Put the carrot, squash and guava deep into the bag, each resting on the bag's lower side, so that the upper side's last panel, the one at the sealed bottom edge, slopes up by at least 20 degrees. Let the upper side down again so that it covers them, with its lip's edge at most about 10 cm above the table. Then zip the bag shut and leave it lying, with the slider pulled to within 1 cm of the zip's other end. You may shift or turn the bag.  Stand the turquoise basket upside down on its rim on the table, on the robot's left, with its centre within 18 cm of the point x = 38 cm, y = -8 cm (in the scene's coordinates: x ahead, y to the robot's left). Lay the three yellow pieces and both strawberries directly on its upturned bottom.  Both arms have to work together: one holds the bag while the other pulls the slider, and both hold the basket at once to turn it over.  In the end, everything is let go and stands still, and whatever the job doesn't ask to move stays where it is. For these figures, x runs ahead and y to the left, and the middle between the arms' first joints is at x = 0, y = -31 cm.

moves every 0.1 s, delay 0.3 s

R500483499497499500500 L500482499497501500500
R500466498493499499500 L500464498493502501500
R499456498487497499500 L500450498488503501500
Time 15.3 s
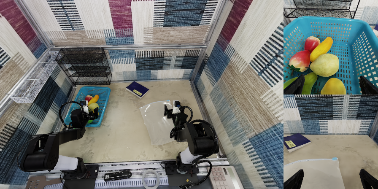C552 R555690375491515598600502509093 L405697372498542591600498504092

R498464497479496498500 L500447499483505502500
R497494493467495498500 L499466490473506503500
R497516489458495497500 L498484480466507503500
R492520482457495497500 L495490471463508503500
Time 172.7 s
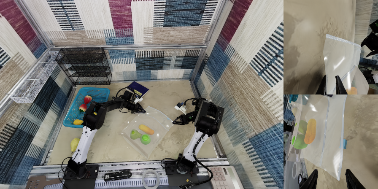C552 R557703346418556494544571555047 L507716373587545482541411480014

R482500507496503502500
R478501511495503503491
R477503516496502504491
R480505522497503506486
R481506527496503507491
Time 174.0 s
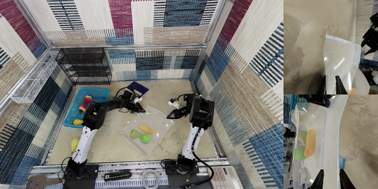C552 R547706357416553488543578546027 L506716374587546483542412480014

R485504512497502507500
R486504511497502507500
R488504509497502507500
R490504507498503506500
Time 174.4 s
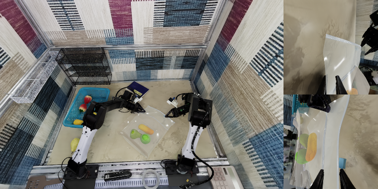C552 R544706359415551487541580544027 L506716374587546483542412480014

R491503506498503506500
R492504505499502505500
R492504505499502505500
R492504505500502505500
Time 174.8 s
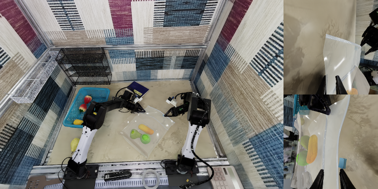C552 R543706360414550487540581543027 L506716374587546483542412480014

R493504504500501504500
R495503503500501503500
R498503503
R500502502
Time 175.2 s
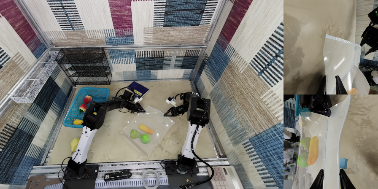C552 R541706361413547487538583541027 L506716374587546483542412480014

R501502501
hold
hold
hold
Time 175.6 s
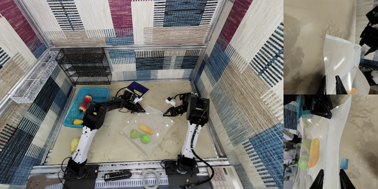C552 R540706361412545488537584540027 L506716374587546483542412479014

hold
hold
R495503506
R488506512
